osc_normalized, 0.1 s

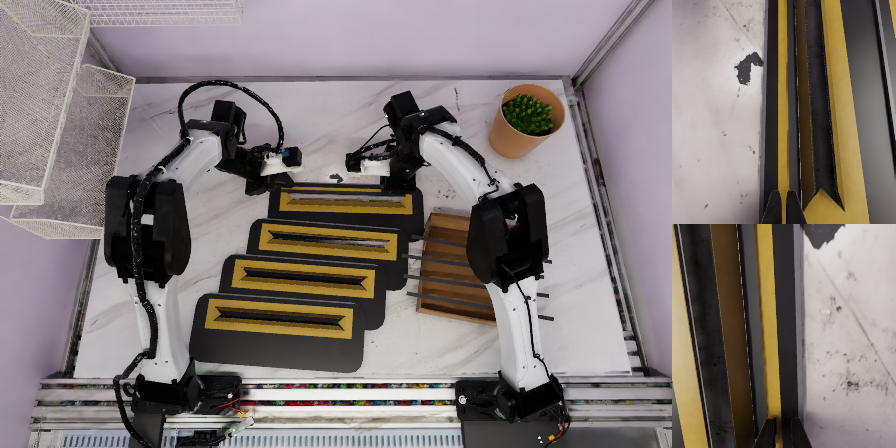R 440 -82 17, -2 25 -97, 100 -4 -3, 10. L 438 136 31, 0 -68 -73, -100 2 -2, 0. Camera 40 24 863, 34 0 -94, 2 -100 0

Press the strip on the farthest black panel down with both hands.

[0.000, 0.000, 0.000, 0.000, 0.000, 0.000, 0.79, 0.001, -0.004, 0.001, 0.000, 0.000, 0.000, 1.00]
